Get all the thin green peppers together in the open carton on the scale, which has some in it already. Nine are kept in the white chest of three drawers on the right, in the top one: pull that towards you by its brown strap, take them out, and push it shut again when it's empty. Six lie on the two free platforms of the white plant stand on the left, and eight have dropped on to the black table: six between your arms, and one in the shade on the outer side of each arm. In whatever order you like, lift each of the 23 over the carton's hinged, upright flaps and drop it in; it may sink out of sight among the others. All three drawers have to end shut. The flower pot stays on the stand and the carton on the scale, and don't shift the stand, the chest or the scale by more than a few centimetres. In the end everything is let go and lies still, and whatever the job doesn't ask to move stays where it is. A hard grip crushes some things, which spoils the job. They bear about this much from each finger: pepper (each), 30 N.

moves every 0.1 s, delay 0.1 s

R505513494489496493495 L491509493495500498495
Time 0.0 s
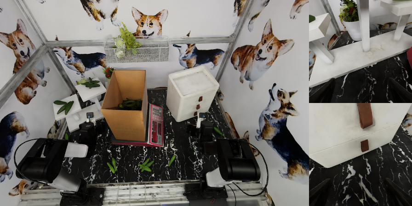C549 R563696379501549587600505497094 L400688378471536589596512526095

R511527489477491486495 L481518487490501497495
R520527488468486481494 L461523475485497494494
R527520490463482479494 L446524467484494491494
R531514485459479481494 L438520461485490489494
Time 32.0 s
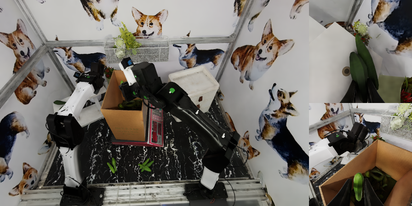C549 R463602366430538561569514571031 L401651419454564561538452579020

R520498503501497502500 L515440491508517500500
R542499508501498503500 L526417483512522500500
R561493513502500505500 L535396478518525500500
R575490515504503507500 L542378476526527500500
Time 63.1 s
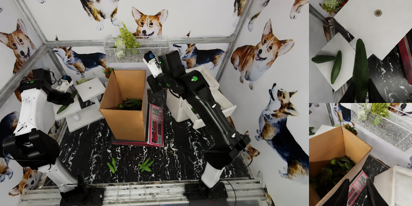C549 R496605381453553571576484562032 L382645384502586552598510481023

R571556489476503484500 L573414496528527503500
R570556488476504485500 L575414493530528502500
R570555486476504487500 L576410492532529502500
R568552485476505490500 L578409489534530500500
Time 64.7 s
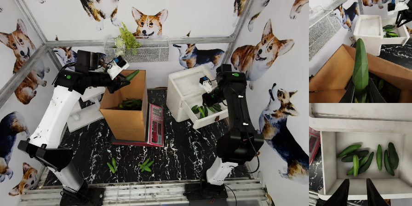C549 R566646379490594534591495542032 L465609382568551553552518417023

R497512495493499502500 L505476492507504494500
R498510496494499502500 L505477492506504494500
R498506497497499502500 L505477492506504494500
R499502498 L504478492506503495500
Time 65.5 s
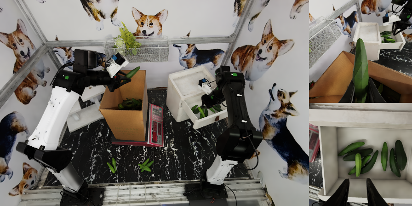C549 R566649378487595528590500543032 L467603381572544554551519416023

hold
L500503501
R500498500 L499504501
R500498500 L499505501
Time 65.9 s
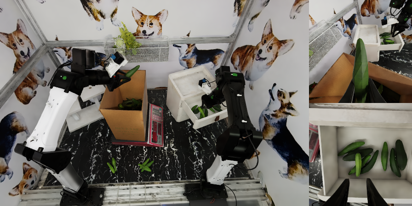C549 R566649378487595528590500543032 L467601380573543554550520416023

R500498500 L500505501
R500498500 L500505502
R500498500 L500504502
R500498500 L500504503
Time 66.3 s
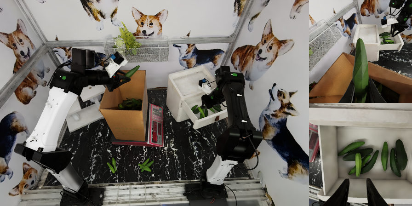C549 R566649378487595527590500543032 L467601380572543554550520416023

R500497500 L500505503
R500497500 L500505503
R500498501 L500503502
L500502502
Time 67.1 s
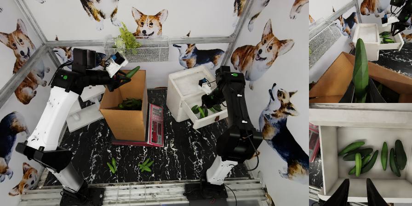C549 R566649378487595528590499543032 L467603380572544553550519416023

hold
R501504504502502499500 L499500500500499500521
R502509508504503499500 L499499500500499500521
R502519508504503499500 L485502501496494500513
R502526509504504499500 L470505502492489499500
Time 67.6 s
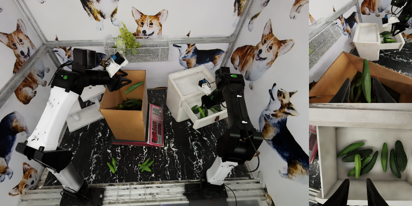C549 R566651378487595530591499542032 L467603381572545554551519416043

R501531508503503499500 L446506504488480499500
R501532508502503499500 L425504506486473499500
R501524506500502499500 L412502504488469500500
R501517503499502499500 L409503501489468501500
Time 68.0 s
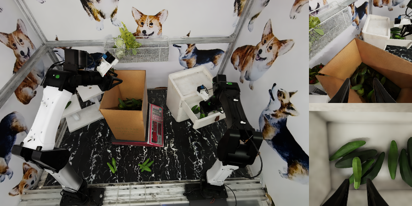C549 R566662378487595529591500541032 L451606384560551561566511426043

R500509502 L411513499489470505500
R500508500 L414524499487473509500
R500506499499501499495 L418537500484477511500
R500503500499501499495 L421546501483480513500
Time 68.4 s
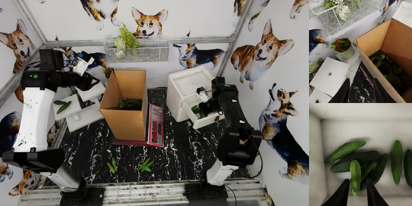C549 R566664379487595529591500541032 L422610386536560571586508449043

R500502500499501499494 L422554504481483513500
R500502500499501499494 L423559504480485513500
R500502500499501499494 L423561503480487513500
R500502500499501499494 L424560501481489512500
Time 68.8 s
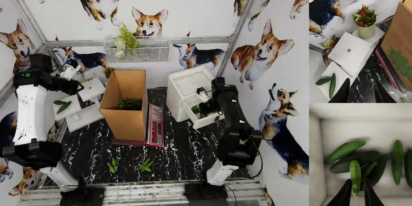C549 R566665379488595529592500540022 L394627387513577563593512466043

R499502500500501499494 L426558499482491511500
R499501500500500499494 L427556498483491510500
R499501500500500500494 L436551497485493508500
R500500499500500500494 L445546496487494506500
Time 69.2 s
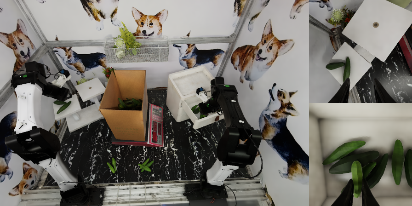C549 R566665379489595529592499540015 L374642387500586551595516473043

R500500499500500500495 L459534496491496503500
L470526497494496501500
L482515498496498500500
L490509499
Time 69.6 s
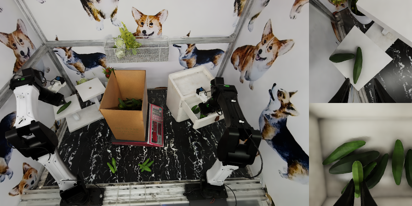C549 R566665379489595529592499540012 L362652386495590543596516477043

L494506499
L495503499
L495501499
L495501499
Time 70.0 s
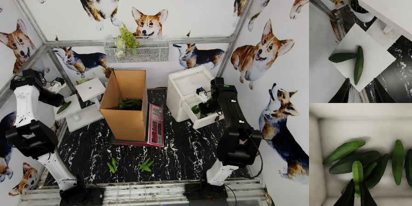C549 R566665379489595529592499540012 L361654386495591541596516476043

L496502498
L498502497
L500501498
hold
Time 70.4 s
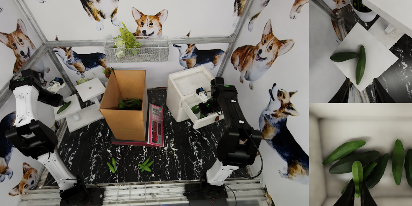C549 R566665378489595529592499540012 L360654386495591541596516477043

hold
hold
hold
hold
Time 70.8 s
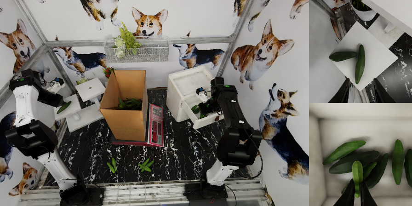C549 R566665378489595529592499540012 L360654386495591541596515477043

R500491499501501500500 L495508508503500502500
R499482499502503499500 L490516516506500503500
R494462501508503498500 L490531517505500503500
R489443506514502498500 L490537516504500502500
R475428509520498499500 L494530511503500502500
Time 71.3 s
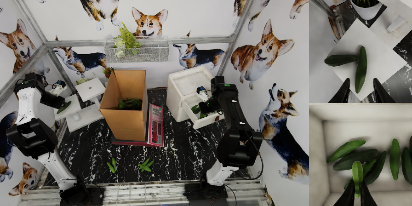C549 R565660378490594532592497538012 L358662388496592540596515477043

R464423510522494500500 L496521507502500501500
R451429509522490502500 L497512505
R444435509521487504500 L498507503
R439441509520485505500 L499505502501500501495
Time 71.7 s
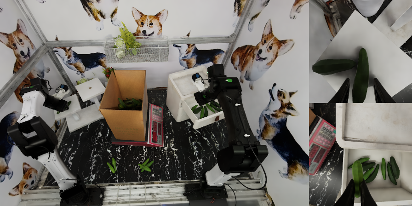C549 R552637380486584552588487545012 L358669389495591540596515477043

R436441510521484506500 L500505500500500500495
R434441511522484508500 L501505499500500500494
R432440512523484509500 L500505499500500500494
R431440512524484511500 L500505499500500500494
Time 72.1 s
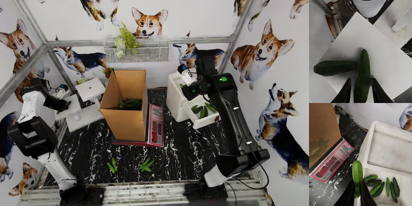C549 R531620380470572563579481558012 L357669389495591541596516477037

R428441513523484512500 L501504499499500500494
R426445514522485513500 L501504498499500500494
R424447515521485513500 L500504498499500500494
R423452512519486514500 L500504498499500500494
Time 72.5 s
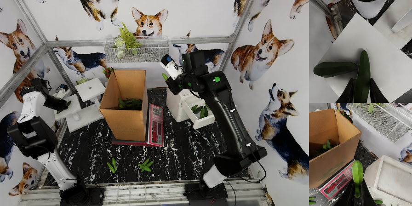C549 R509604379451554568569476569012 L358669390495591542596516477028

R422455511518488515500 L500503498498500500494
R421472509512489514500 L500503498498500500494
R420487508507491512500 L500503497498500500494
R430504510501494508500 L500503497498500500494
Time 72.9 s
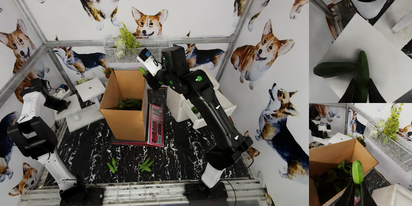C549 R484595377434539564559475577012 L357669390495590542596516477024

R440514510498496505500 L500503498498500500495
R456515510498498503500 L501503498498500499495
R467511509500499503500 L501503498499500499507
R479501508502500504500 L501502498
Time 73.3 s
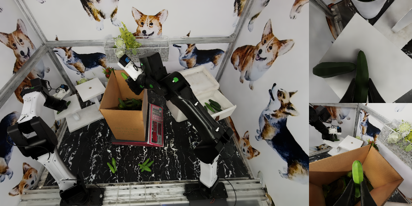C549 R467603376429542556553479582011 L357669390495590542596516476022

R487494509503501504500 L501502498
R491495510503502504500 L501502498
R492495510503502504500 L501502498
R492496510502501503500 L501502499
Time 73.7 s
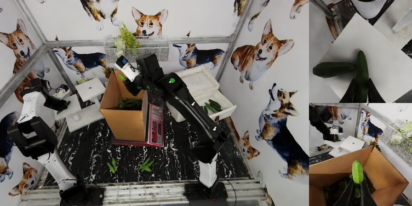C549 R464603376428541556553479582011 L357669390495590542596516476022

R491497509502501503500 L500502499
R492498508 L500502499
R495499505
R498497502
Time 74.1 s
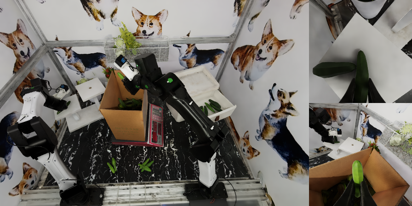C549 R463603378428540557554479582011 L357669390495590542596516476022

R499496500
R500498499
R500499499
hold
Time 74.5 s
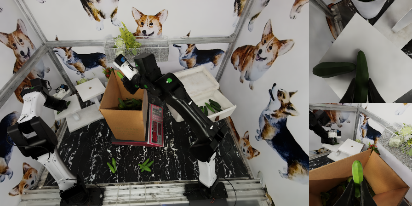C549 R462602378428538558554479581011 L357669390495590542596516476022

hold
R501499500500500500528 L502492494498497501500
R501499499500500500528 L504483489497495503500
R513503499496500499517 L516464487500495504500
R526507499491501499500 L527445484503495505500
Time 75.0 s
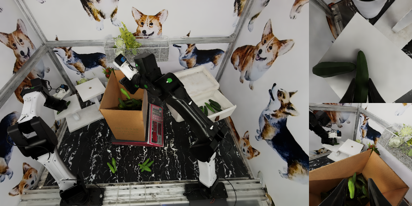C549 R462602378428538558554479581039 L357669389493591540596517478022

R550509501487504499500 L543425486509498503500
R571508503485507499500 L554407496517501503500
R586509502485510498500 L560398504524504502500
R589511499486510497500 L562397507527505500500
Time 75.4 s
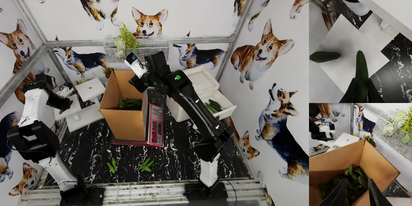C549 R476605382433545559560486579039 L370658384492592538596518478022

R585525497485509494500 L564403505528506497500
R580538498484508491500 L566406504528506495500
R577548498484508489495 L569407503529508492500
R575551497484507488495 L571405501531509490500
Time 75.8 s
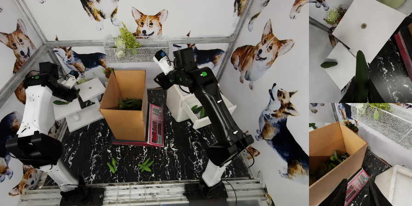C549 R508611388447557563573492568038 L392636387496583555594521474022

R574549495485506489494 L572404498532510487500
R574545494486506491494 L573402495533510485500
R573545493487506493494 L574400494533511482500
R572545492488506494495 L575399493533511479500
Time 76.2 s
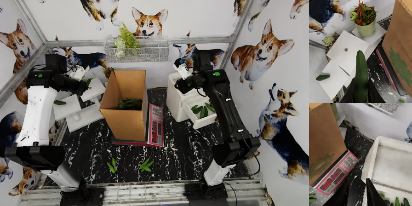C549 R530624391460569561580493560030 L410621387508574567593518469022

R571545491489506495500 L577403490530512474500
R570543491490506496500 L579407486527512470500
R568542490491506497500 L581424482517511467500
R567541491493505499500 L582439481509511466500
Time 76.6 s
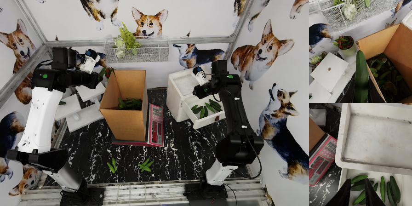C549 R556638392473578557587495549026 L434607386528560575592505461022

R558540492493504500500 L570463484502510473500
R551538493494504501500 L556487491496508480500
R535533494494502502500 L539496497497506487500
R525529492495501503500 L529495499499505491500
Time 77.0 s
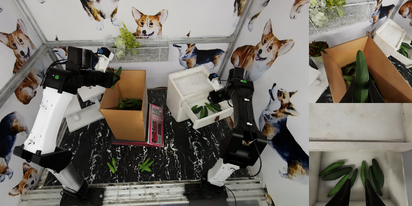C549 R578650391482582555592495538026 L455607383546559567588483455022

R511520493496499503500 L520484497504504493500
R503514493497498504500 L514474497508504493500
R498510494497497504500 L510469495509503493500
R496510494497497504500 L508468496510503493500
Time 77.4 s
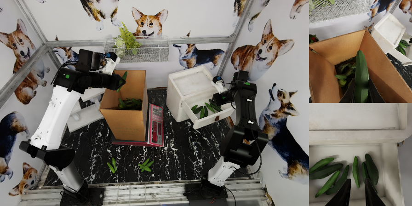C549 R582652391483582554593495537026 L458611383547562563587480455022

R497511493497498504500 L508468496510503493500
R497510493497498504500 L509468496510503493500
R498509494497498503500 L508468496510503494500
R498505496498498502500 L506470496510503495500
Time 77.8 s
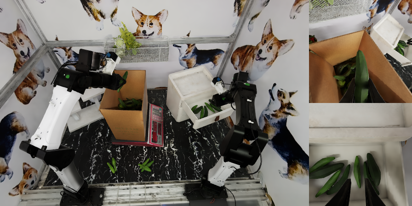C549 R582653391481582553593497538026 L459610383548561563586479454022

R498504496 L502475497508502496500
R498503496 L500485498505501498500
R499503497 L499493498
R500502498 L498498499
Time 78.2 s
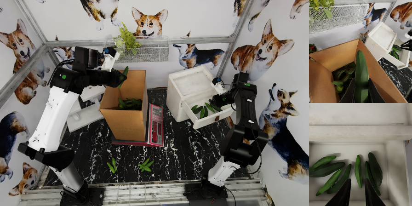C549 R581654390479583552592499539026 L461604383552554566584479450022

L498501499
L498502500
L499504501
L499504501
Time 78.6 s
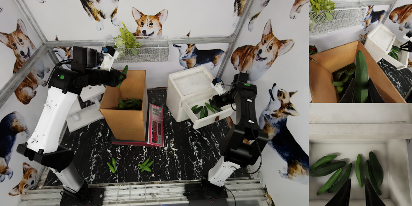C549 R581654389479583552592499539026 L461602382553552567584479450022

L500504500
L500504500
L500504500
L499504501
L499504501
R501506508502501499500 L499504501499499501524
R502513516504501498500 L500503500499499500524
R501523518504501498500 L484505505497491501514
R500529519504501498500 L468506509495482500500
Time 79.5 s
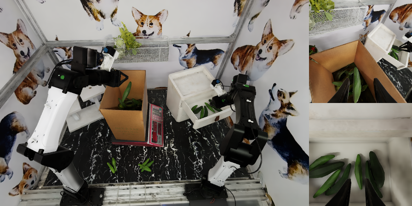C549 R582658390479583551592499539026 L460603383552553567584480450045

R498526514502501499500 L446505512493471499500
R495519510501500499500 L429505514492463498500
R496507509 L416509515491457498500
R498502508 L412513513491454497500
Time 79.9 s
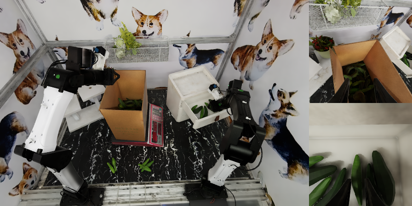C549 R581667392478584550592501540026 L446605386535557574594477474045

R499501506502501499509 L413522513490454498500
R499502506501501499509 L415529512489455499500
R499503506501501498505 L418535512489457500500
R500505506 L420541513488458502500
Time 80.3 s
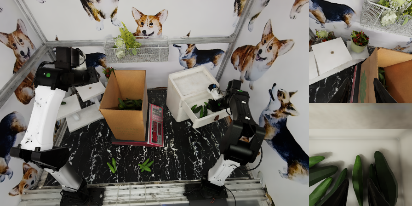C549 R580667393477583551592501540034 L417610390498564577594476523045

R500508506 L421551515487459503500
R500511506 L422555516487460504500
R500510505 L421554513489460505500
R501509503499502499500 L421550512492461506500
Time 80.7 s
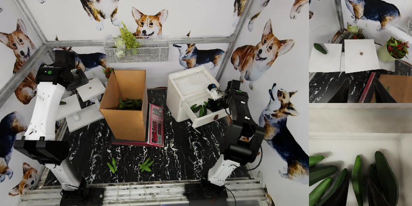C549 R580668394477582552591500541034 L397622394472571564582482555045

R502508502498503499495 L422548510495461507500
R502507502498503498495 L422546511497462508500
R502506501498502498494 L424546510499464509500
R502504501499502498494 L426545510500466510500
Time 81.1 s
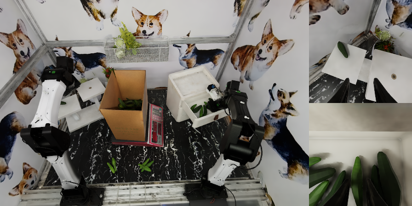C549 R580670394478582552592499540029 L371639396446573541554493584045

R501503501499502499494 L436542507500471509500
R500501501500501500494 L445537506500475509500
R499501501500500500494 L460530503499481507500
R500501500500500499494 L470525501499486506500
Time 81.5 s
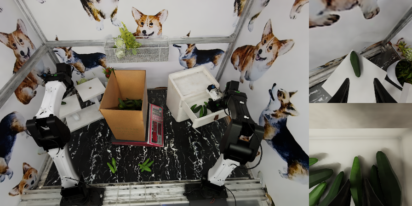C549 R580670394479583552592499539021 L356651398434571527535497594045

R500501500500500499494 L480515500499491504500
R500500500500500500494 L486507499500494504500
R500500499500500500494 L490506498499495503500
R500500499499500500494 L492507498498495503500
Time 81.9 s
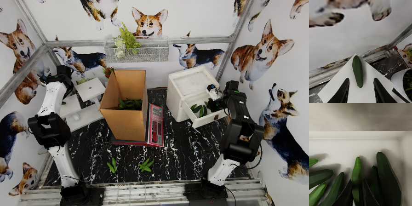C549 R580670395479583552592499539015 L352654398431569523529497596045

R500501499499500500495 L492508497498496502500
R500500499499500500495 L493508497498496502500
R500500499499500500507 L494508498498497502500
L495507498498497501500
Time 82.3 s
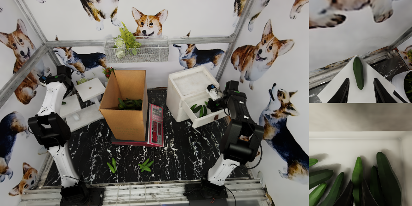C549 R580670395479583552592499539013 L350654398430568521527498596045

L497505499
L499503499
hold
L501496499
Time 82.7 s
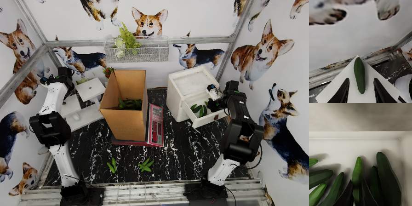C549 R580670395479583552592499539013 L349657398429568519525500597045

L501496499
L501496499
L501496500
L501496500
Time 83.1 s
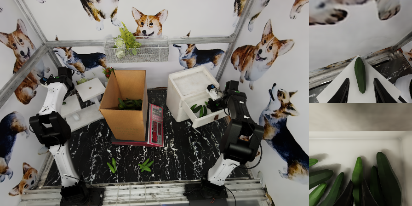C549 R580670395479583552592499539013 L349657397429568518525500597045

L501497500
hold
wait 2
R501493495497503498500 L495503504502501501500
R502487491494506495500 L490508508504501501500
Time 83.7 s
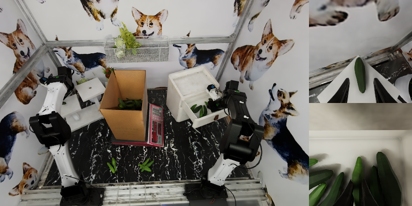C549 R580670394479583551592499539013 L349656398429568519525500597045

R499467486495508492500 L485517509504501501500
R496449484497510489500 L482523508504501501500
R483429482503508489500 L484526508503502501500
R471413479509505489500 L486527508502502500500
